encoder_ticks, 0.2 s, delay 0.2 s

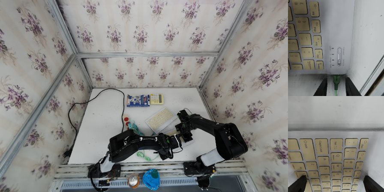R joints 16 89 44 -47 0 86, 217 -238 19, -1 1 -100, -94 -35 1, 90. L joints -75 116 78 -44 -1 -7, 97 -80 16, 5 -12 -99, -93 -36 0, 26. Camera -131 71 892, 65 -3 -76, -3 -100 1
2235,3065,2554,1519,2045,3029,90,1189,3372,2934,1548,2041,1968,26

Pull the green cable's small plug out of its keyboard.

2234,3067,2529,1547,2046,3026,90,1189,3372,2933,1548,2042,1968,0
